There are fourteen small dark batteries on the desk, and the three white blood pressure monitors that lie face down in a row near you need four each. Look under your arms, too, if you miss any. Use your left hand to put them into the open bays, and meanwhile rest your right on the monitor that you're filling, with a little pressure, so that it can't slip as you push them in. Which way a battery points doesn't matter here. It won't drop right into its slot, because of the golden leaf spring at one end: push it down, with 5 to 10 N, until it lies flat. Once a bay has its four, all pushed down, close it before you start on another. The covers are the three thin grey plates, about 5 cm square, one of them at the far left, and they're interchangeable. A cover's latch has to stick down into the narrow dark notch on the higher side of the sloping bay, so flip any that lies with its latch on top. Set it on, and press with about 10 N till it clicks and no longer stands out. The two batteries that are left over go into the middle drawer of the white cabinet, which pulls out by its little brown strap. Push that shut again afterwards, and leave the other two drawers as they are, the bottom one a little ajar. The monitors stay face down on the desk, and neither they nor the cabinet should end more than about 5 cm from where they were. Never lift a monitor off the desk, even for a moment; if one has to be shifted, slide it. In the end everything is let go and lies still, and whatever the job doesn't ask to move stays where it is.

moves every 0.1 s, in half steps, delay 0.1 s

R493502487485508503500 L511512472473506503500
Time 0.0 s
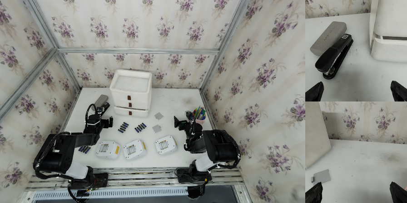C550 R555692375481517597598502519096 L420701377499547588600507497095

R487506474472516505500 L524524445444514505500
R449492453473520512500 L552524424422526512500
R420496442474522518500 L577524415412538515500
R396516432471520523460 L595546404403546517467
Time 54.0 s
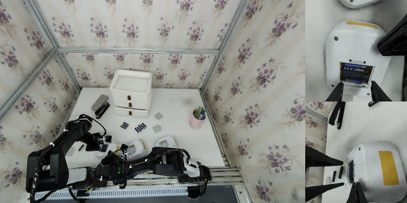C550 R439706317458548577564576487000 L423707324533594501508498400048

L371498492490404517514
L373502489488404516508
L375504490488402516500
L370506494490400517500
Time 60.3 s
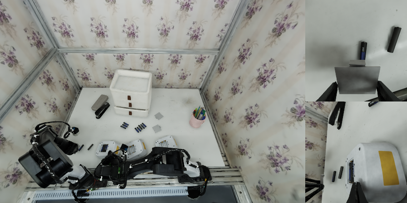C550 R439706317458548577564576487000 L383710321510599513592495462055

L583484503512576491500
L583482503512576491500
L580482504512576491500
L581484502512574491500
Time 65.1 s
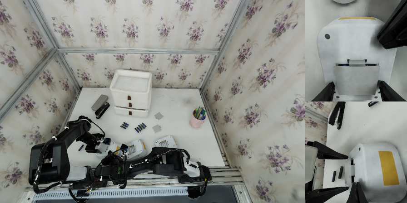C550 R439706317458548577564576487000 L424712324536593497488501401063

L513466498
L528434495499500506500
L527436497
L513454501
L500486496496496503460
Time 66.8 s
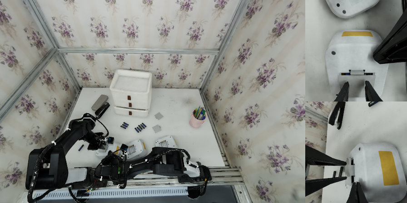C550 R439706317458548577564576487000 L429708324534594496488501401021

L506522490497502501500
L506524485493500501500
L506528478490500501500
L505522480490500501500
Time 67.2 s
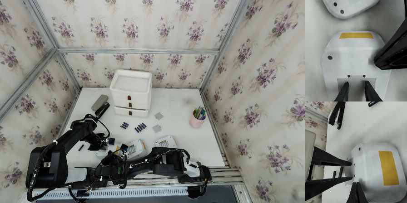C550 R439706317458548577564576487000 L430710323534594496488500401021

L505522480491502500500
L503520479491502500500
L503520479491502500500
L503520479491502500500
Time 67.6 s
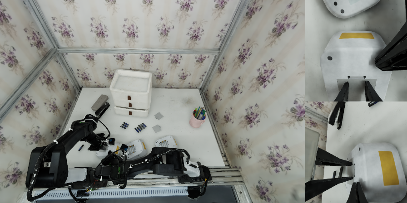C550 R439706317458548577564576487000 L430710324534594496488500401021

L503520479491502500500
L503520479491502500500
L503520479491502500500
L499492486494502499500
L494464494497500496500
L464470503499500497500
L437478518505502498500
L447500516507504499500
L475516509503510502500
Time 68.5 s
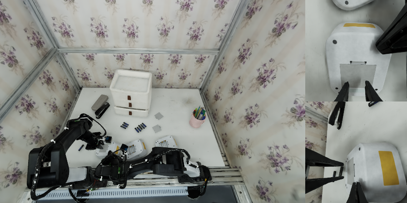C550 R439706317458548577564576487000 L426708324534594497491500400021

L497518501503512502500
L504520500502508501500
L505522491500506500500
L507522488497506501500
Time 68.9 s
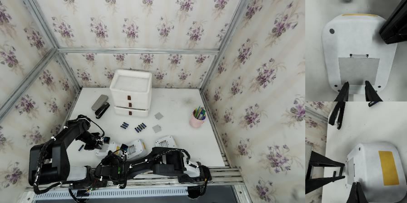C550 R439706317458548577564576487000 L423710325534594497490501401021

L507522483494504499500
L508522482491504500500
L505518482493502501500
L504518484494504499500
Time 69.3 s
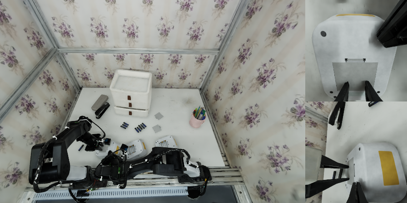C550 R439706317458548577564576487000 L424713324534594495489499401021

L504518484494504499500
L504518484494504499500
L504518484494502499500
L504518484494502499500
L504518484494502499500
L504518484494504499500
R487454502504502514500 L502496488494502499500
R475408504505504528500 L500474491497500498500
R495390504503502527500 L505454512500488500500
R514372503500500528500 L508436534503474502500
R563372506500496530500 L534436583508444507540
R597382506499492531500 L555448615507418508540
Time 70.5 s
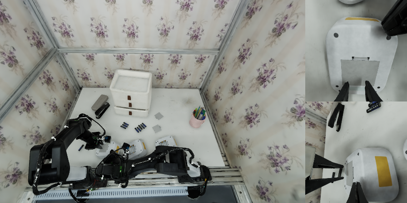C550 R444703318459550576566574487000 L425708327533594498495500400030

R624404508499490531500 L571464627502398508522
R621414508500490532500 L570476638500382509500
R602424507499490534500 L569480642500374509500
R587430505500488532500 L569478647501370510500
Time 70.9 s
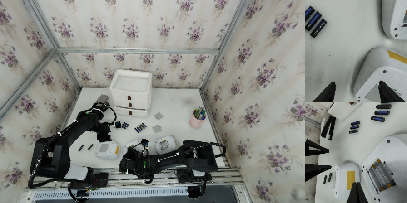C550 R472699320459555573570570486000 L437704342526596508534499406060

R557470500500490521500 L565490642506378506500
R540510497498490508500 L561506633508386502500
R503504495500492509500 L539536598509412500500
R480480498501494519500 L524556571510436499500
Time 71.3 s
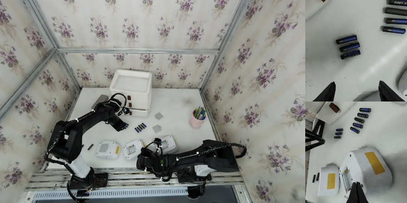C550 R488702320459559570574566487000 L449704358516598516572500431060

R459452500505496528500 L504556541507458499500
R455448502506498531500 L494554522504472500500
R457446503506500531500 L493534517503482502500
R457446503507500532500 L495516518506490501500
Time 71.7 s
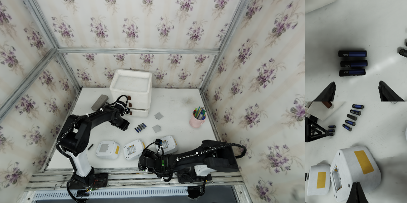C550 R491706319461563567577562487000 L452715363511598517588499452060

R459448504507500529500 L497500521509494500500
R463450505506500526500 L498498520509496500500
R469456503505502524500 L496498516508498502500
R475464504505502519500 L497498514508498502500
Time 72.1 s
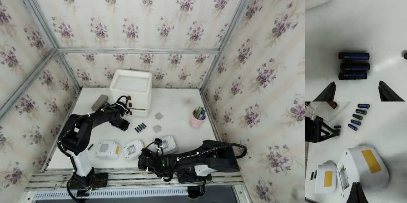C550 R489704319457560568574566488000 L452716364511598517589499454060

R482476504504502514500 L497508514506498501500
R489486503502502508500 L499518513506498501500
R495492502 L499524506
L497530501499500502500
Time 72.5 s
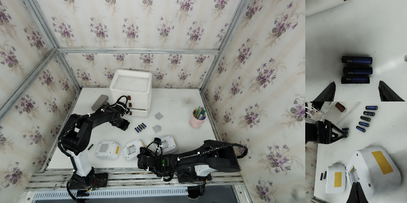C550 R486700320454555569568572489000 L452717365510597521589501455060

L498520499
R501504498 L501510503
R501504498 L501504503
R503504499 L501502503
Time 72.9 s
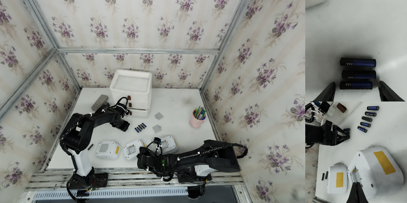C550 R486699320453554570568573489000 L452720365509598520590501455060

R503504499
R503504499
hold
hold
hold
R503504499
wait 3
R495518497500502500500 L500502500500500500476
R487532495501504503500 L500502500500500500476
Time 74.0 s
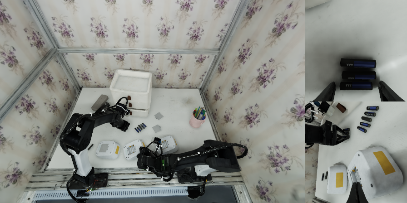C550 R486700320454555570568572488000 L452720365509597521590501456055

R487538495 L504484500501502498487
R491534495 L509466500500502496493
R497524498500502504500 L514446487503510495493
R503528499500502500500 L520426477504518493493
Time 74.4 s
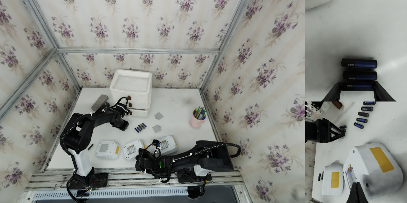C550 R484704319455555570568572488000 L452720365509597520590501456044

R507528499 L532416438509536489490
R507522499 L543412403512552486490
R507516499 L550430365512564486490
R507514499 L548450348509570489490
